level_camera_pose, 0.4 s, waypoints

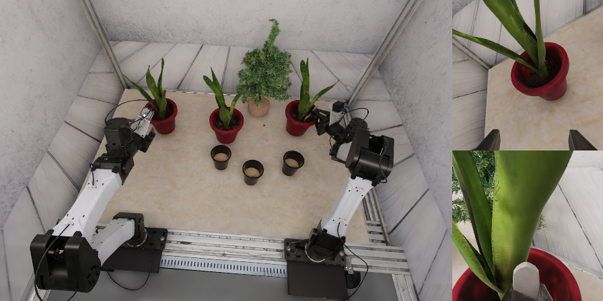R 377 727 665, -54 0 84, 84 2 54, 18. L -282 654 523, 3 42 91, 86 46 -24, 54. Camera 881, 1 84 55, 100 -1 0
R594682416446500584584502554018 L430664381503542591586546476054

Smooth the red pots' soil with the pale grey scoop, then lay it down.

R590682412445500583583502555004
